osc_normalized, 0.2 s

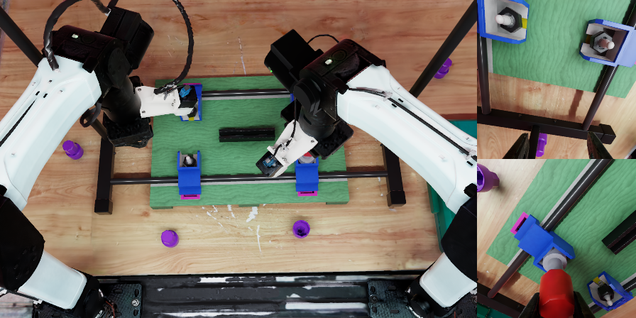R 263 -102 127, 0 0 -100, 76 65 0, 30. L 294 201 133, 0 0 -100, -97 -23 0, 49. Camera -7 3 846, 32 3 -95, -1 -100 -3

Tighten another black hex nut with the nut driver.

[0.002, -0.007, -0.018, 0.007, -0.002, -0.375, 0.63, 0.000, 0.000, 0.000, 0.000, 0.000, 0.000, -0.06]
